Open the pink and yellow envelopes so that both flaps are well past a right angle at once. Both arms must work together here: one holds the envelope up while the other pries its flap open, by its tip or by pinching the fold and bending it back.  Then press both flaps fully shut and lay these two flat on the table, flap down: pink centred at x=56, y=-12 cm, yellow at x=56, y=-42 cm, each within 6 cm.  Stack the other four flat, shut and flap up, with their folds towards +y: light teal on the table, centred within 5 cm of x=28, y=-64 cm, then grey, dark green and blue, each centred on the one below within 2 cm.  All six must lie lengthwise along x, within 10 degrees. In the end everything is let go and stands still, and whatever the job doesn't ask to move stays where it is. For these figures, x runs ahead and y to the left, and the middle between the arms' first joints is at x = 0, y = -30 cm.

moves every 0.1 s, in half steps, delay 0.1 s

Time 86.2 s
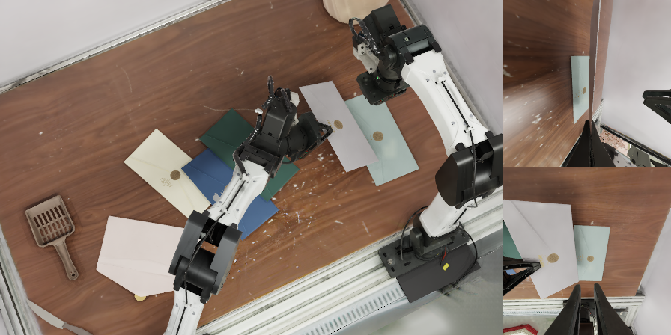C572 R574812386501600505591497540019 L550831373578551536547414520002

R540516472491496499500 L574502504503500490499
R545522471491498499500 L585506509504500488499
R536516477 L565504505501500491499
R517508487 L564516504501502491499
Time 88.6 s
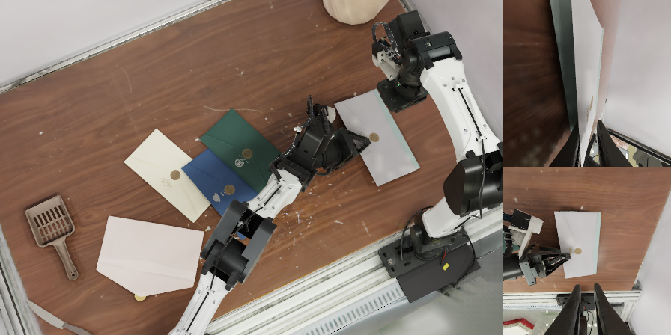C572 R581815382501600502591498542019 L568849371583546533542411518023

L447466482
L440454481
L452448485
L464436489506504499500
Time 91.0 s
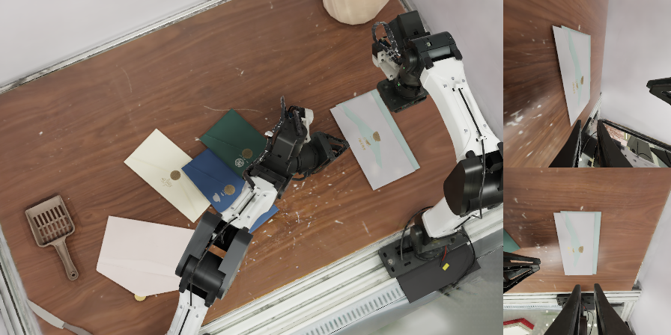C572 R581815382501600502591498542019 L555835366583544534541410516023

L500504500
L500504500
L500504500
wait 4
R483520490 L484478498
R464542479 L469454495499496502500
R448558473 L454432492498494503500
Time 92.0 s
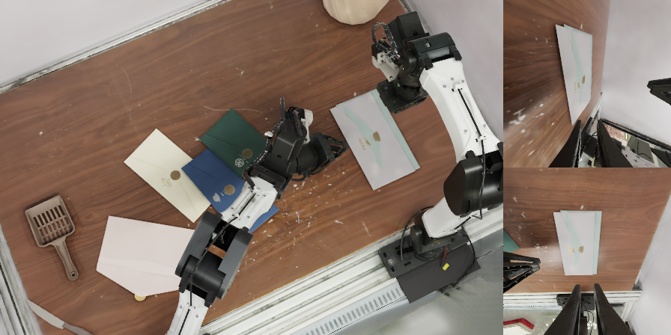C572 R579818380502600500591499542019 L553836365583546533542411518023

R442560478506502499492 L443412491500492503500
R442556488509506501492 L435414488502494504500
R443556491510508500495 L428432483498494506500
R457536501512508501500 L447464484495496507500
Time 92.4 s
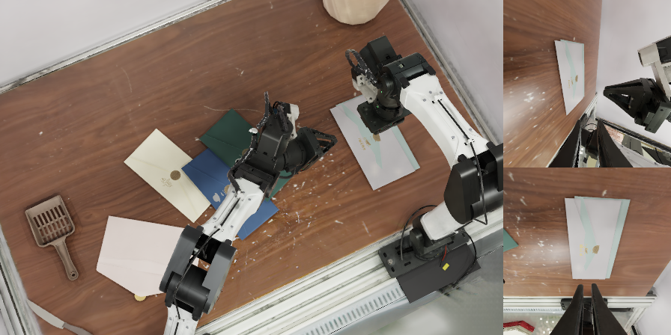C572 R570828373503600498590499544012 L543821365581545538541411518023

R457540501510508500500 L445480480494498505500
R457546499509508501500 L439484476494498505500
R448562490507506500500 L424478473493498507500
R462548495506506499500 L438472483
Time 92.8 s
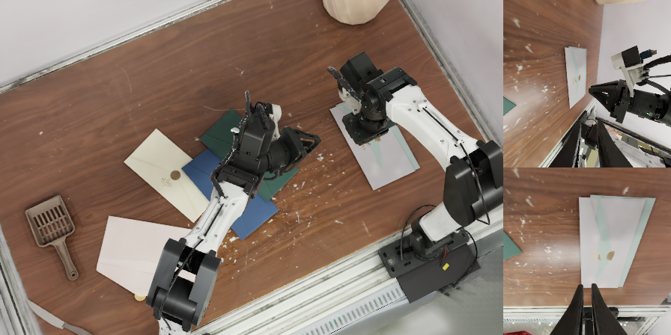C572 R564836370502600499590499544012 L533818363578549539543413522023

R464554502506506499488 L438470483499498504500
R463566503506506499488 L437482475498500503500
R459582495505506496500 L423490470495498507500
R471564499505504496500 L442492478
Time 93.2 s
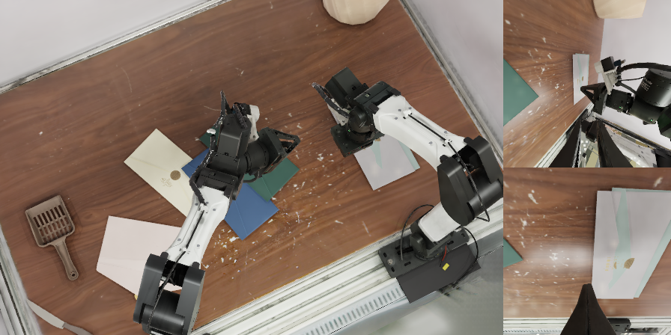C572 R558844367502600499590499544000 L522814361576550541544413524023

R482546512507506497500 L441488480498498503500
R492534521508506499500 L439492476498500503500
R497540518507504497500 L423496470497500505500
R502536511 L440494477
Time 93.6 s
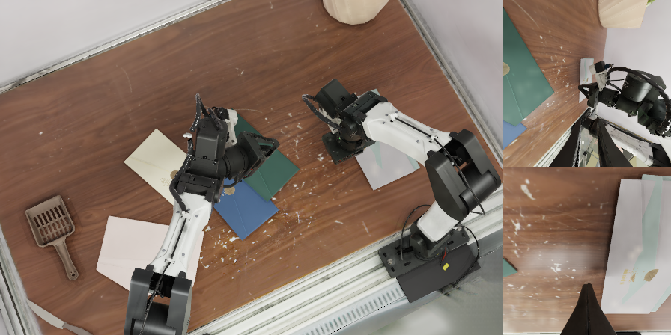C572 R556851367501600501591499542000 L509813359573552544545415526023

R503530510 L440494477498500503500
R502522514 L440500474498502503500
R503524512 L426504469495500504500
R506522509 L443502476
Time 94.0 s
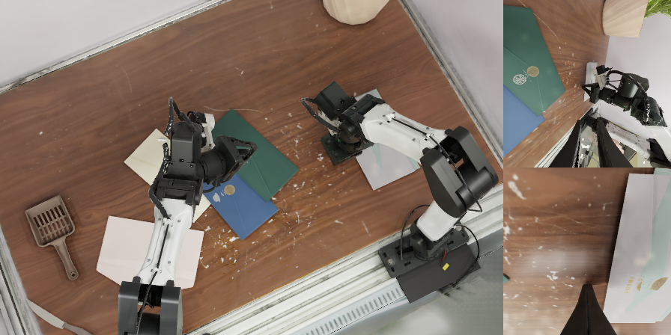C572 R555853367500600502591499542000 L499813357571553546546415528023

R507518507 L444500475498500503500
R505514506 L444502472498502503500
R505512506 L429504469495502504500
R507512505 L440502474
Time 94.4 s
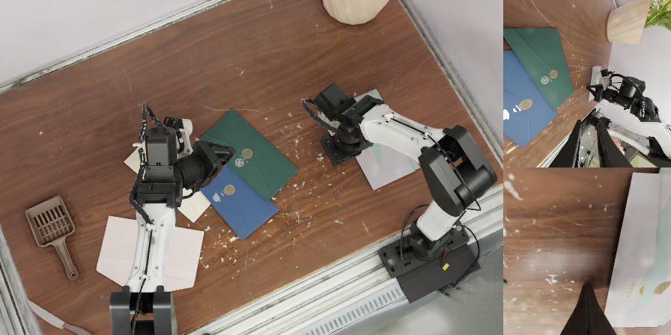C572 R555853368500600502591499542000 L486813355568556548546417531023

R521512512501502496500 L443502474496502502500
R533512516 L442500471498502503500
R531512515 L454494475
R548512522502500494500 L471492482
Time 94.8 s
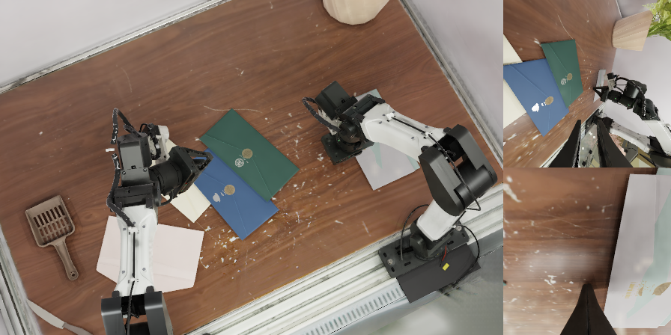C572 R556853369499600501591501541000 L476815353566557549547418533023

R563512525501498491500 L498490486498506499500
R560512523503498490500 L511488491500508497500
R500500500500500500500 L500500500500500500500
R500500500 L500500500
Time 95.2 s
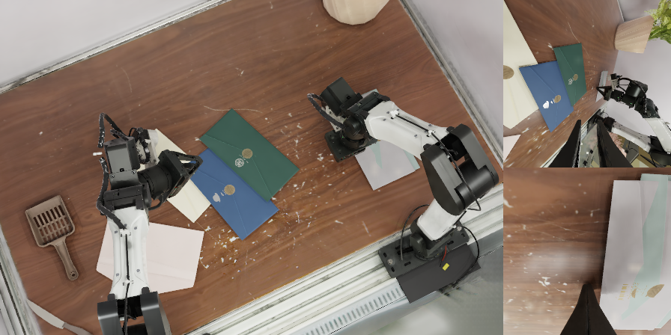C572 R559853371498600502592501540000 L475815351566558548548419533023

R481500489
R483500490
R487500493
R493500495
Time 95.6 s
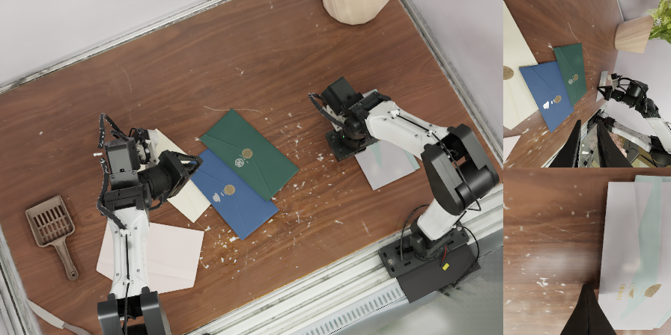C572 R558853370499600502591500541000 L475815351566558548548419533023

R494500498
R494500498
R494500498
R494500498
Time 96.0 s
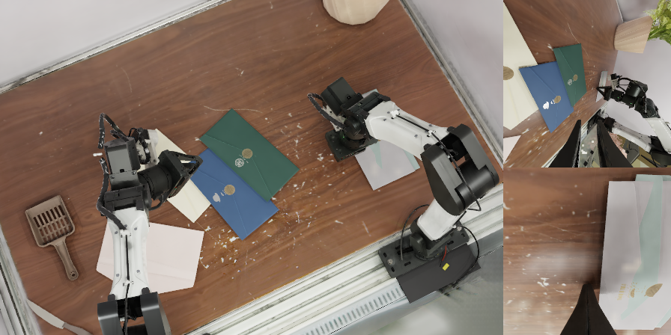C572 R558853370499600502592500540000 L474815351566558549548418533023

R495500497
R496500499
R496500499
hold
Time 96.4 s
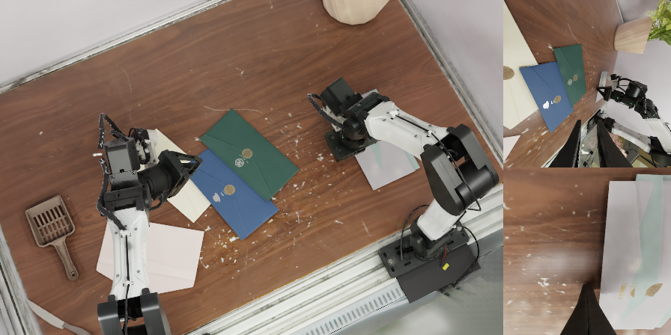C572 R558853370499600502592500540000 L474815351565558549547419533023

hold
hold
hold
R503502502500500500524
R509504504500500500524
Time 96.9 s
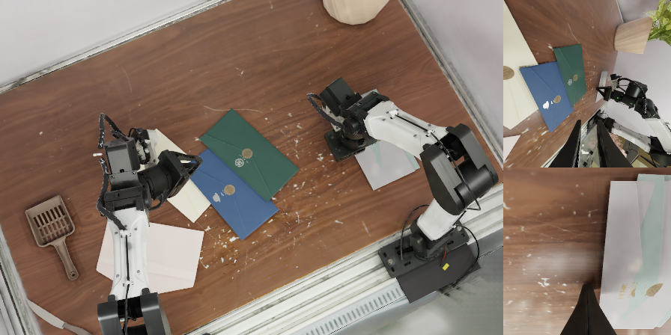C572 R557853369498600501591501540006 L474815351565558549547419533023

R525504510501500498518
R542506517
R551506522
R563506525505500493500
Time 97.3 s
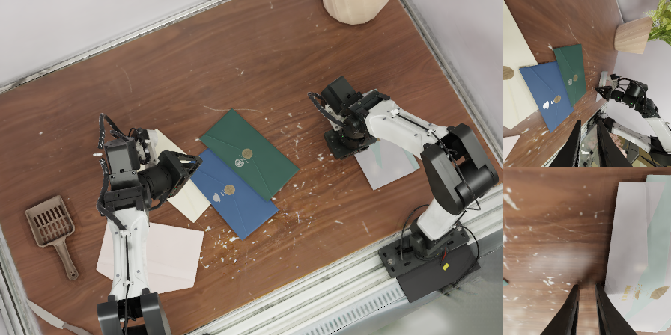C572 R558853371495600500592505540023 L474815351565558549547419533023

R552506517503498492500
R540506509503496492500
R532506503504496491500
R529504501504498491500
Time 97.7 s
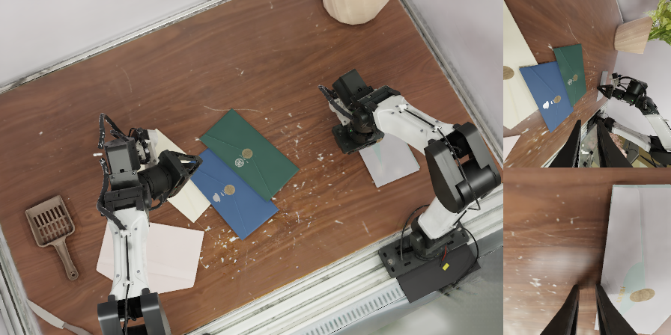C572 R561853372494600500591505541023 L474815351565558549547419533023

R523484499504500491500
R515462496504500491500
R513432495503500492500
R507400500505500496500
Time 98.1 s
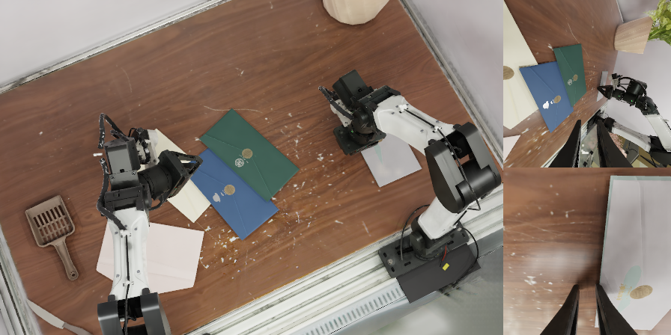C572 R563852371498600498591502541023 L474815351565558549547419533023

R524372517507500497500
R548360522
R576362525
R594366523496498492500
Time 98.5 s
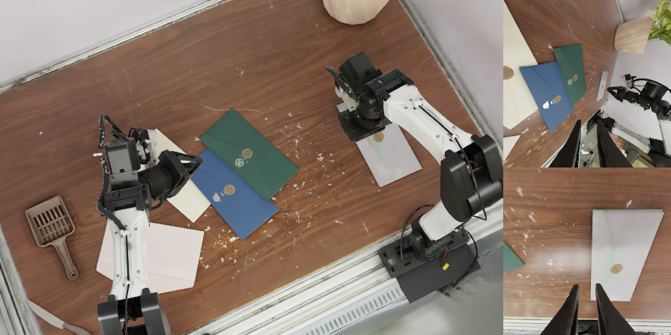C572 R566832377497600503592502540023 L475815351565558549547419533023

R590384515494494491500
R579398507494490491500
R553442491491490491500
R532476483490492493500
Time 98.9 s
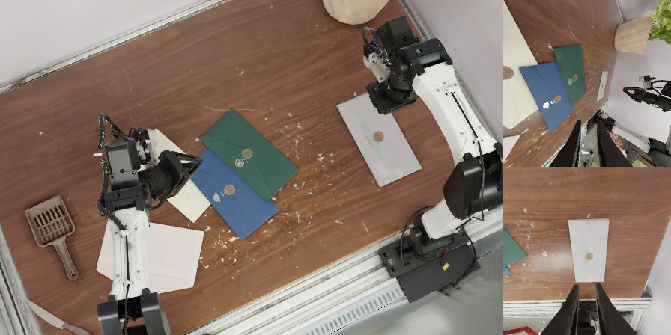C572 R577815383499600504592500540023 L475815351565558549547419533023

R517496480492494494500
R511496488495496497500
R509494494
R507494497
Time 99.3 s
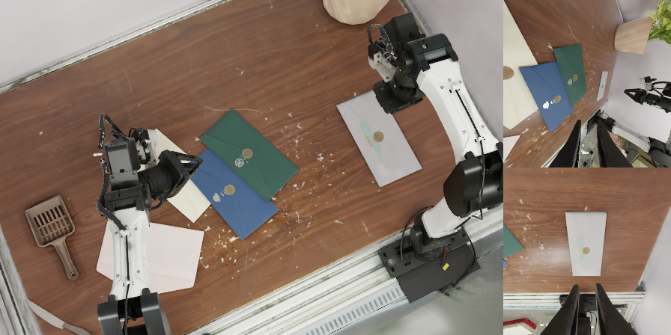C572 R578815381500600501591500541023 L475815351565558549547419533023

R506494499
R506494502
R502494504
R502494504
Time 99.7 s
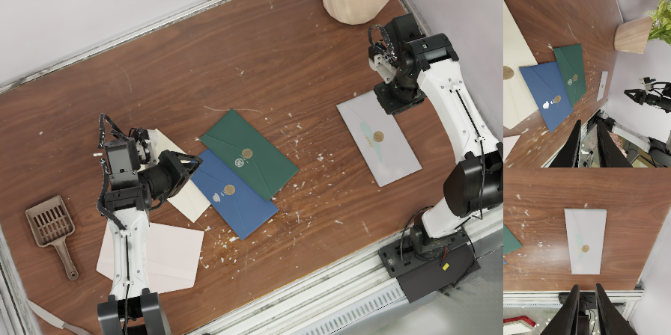C572 R579815380501600500591499542023 L475815351565558549547419533023

R500496503
hold
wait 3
R471508499500496500500 L513526502498496499505
R442518498500492500500 L527552507498492499505
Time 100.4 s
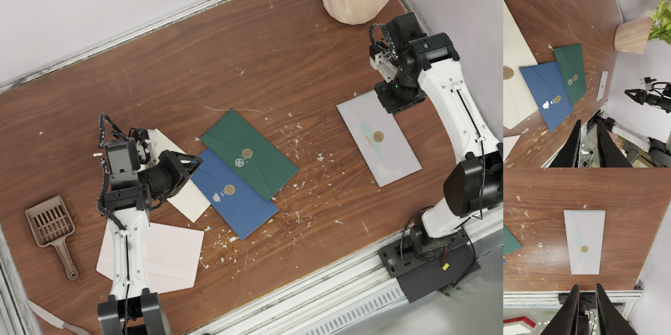C572 R579815381501600501591499542023 L475816351565558548547419534025

R418528498500488500500 L536570511501488498500
R434526499500492500500 L522544521506488499500
R434530502502496501500 L516538533510484500505
R430532502502498501500 L517542542512482501505
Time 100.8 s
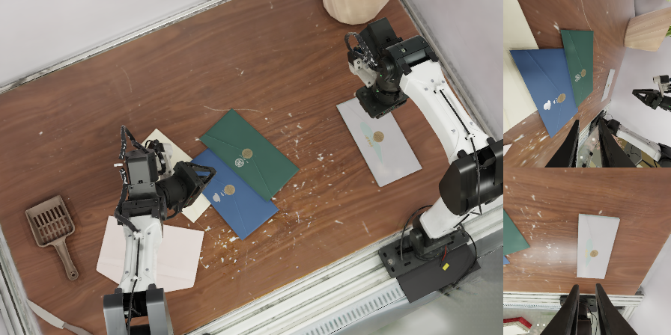C572 R569817380501600501587498549023 L481826349564559548546419538030

R415538498500496500500 L529566535507480500500
R432534498 L521554530504484498500
R434532502500498500500 L511546533506484499500
R429526503502498501500 L508536537508484499500
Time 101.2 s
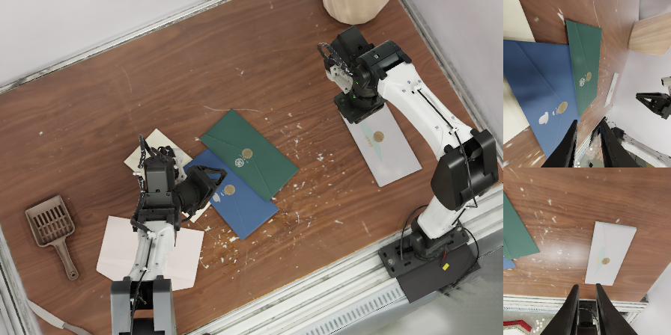C572 R558822379502600500584498554023 L486836350562559551544420540032

R413530504503494502500 L513546534508484499500
R427524502 L511542525506488499500
R430526502502496501500 L502524521506490499500
R427526502502498501500 L494502525507490500500
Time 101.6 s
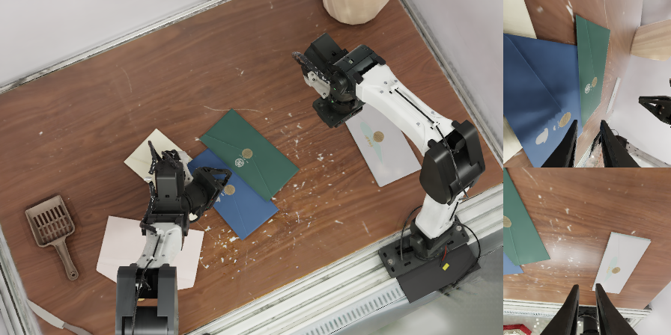C572 R548825379502600501582498558023 L488842352560559555542419541032

R412530503503494502500 L494498523507492500500
R430528499 L496502517
R432530498502496501500 L496504512
R428528500502496501500 L497508508
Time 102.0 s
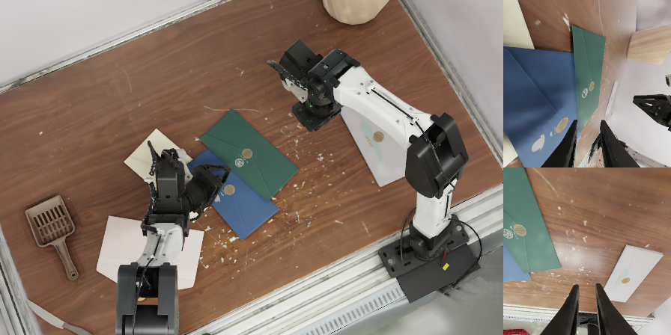C572 R537829378502600501579498562023 L488841354558557558541418540032

R411534500502494501500 L499508504
R429530496 L499506502
R433534494500496500500
R438532497501496498500
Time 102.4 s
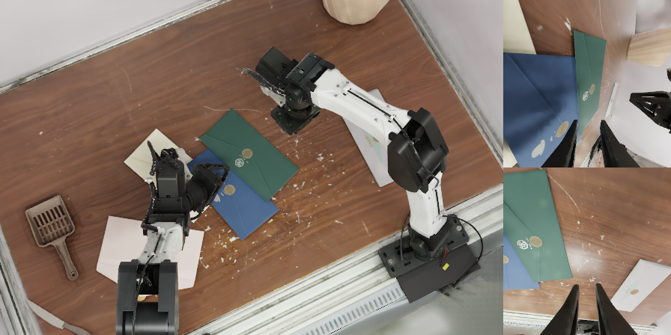C572 R525833379501600502575498566023 L488841355557557559541418540032

R432534498503494500500
R436536493501494498500
R453530493
R461526496500498500500
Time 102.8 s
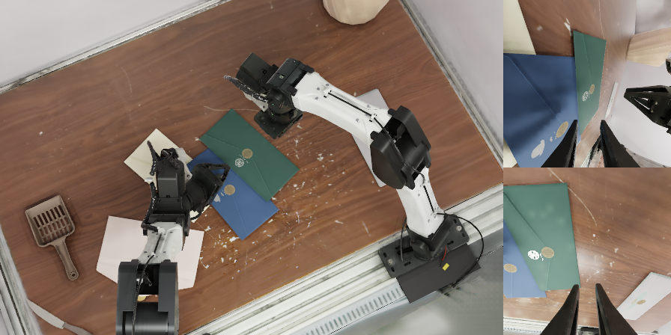C572 R516837378501600502573498569023 L488841355557557559541418540032

R468522497
R471522496
R472524495501498498500
R473524493
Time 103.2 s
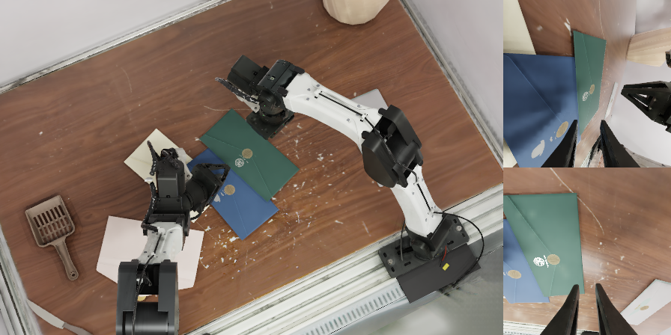C572 R514838379501600502572498570023 L488841355557557559541418540032

R473522493
R472522495501498498500
R476520495
R485518494
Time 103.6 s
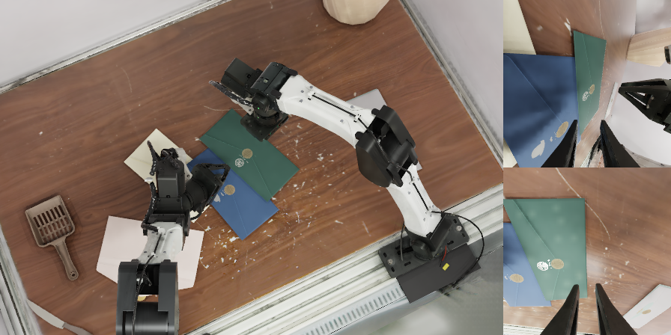C572 R511840379501600503571497571023 L488841355557557559541418540032

R489516495
R491514496
R491514496
R492514494
R492514494
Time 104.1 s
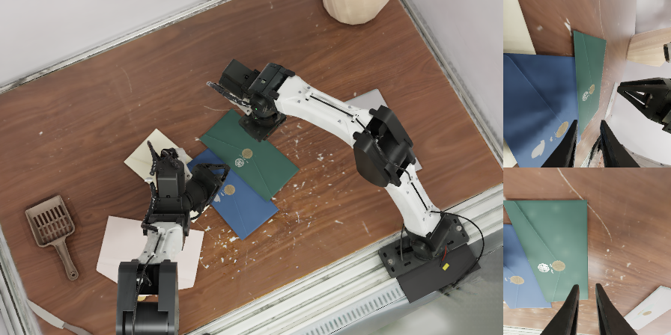C572 R510841378502600503571497571023 L488841355557557559541418540032

R495508497
R498504499
hold
hold
